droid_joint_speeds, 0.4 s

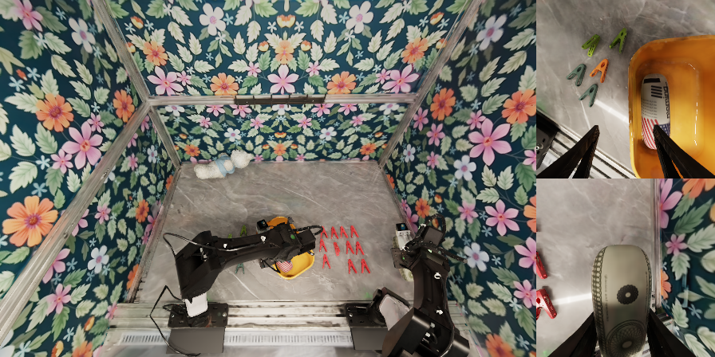R joints -35 52 31 -42 4 -36, 171 -441 94, 31 -32 -90, -6 -95 31, 54. L joints -66 103 76 -71 -24 -95, 186 66 109, 31 30 -90, 48 -87 -12, 67. Camera -109 54 904, 63 1 -77, 0 -100 -1

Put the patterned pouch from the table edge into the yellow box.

[0.56, -0.11, 0.05, -0.23, 0.13, 0.40, 0.54, 0.32, -0.51, -0.53, 0.31, 0.16, 0.72, 0.28]
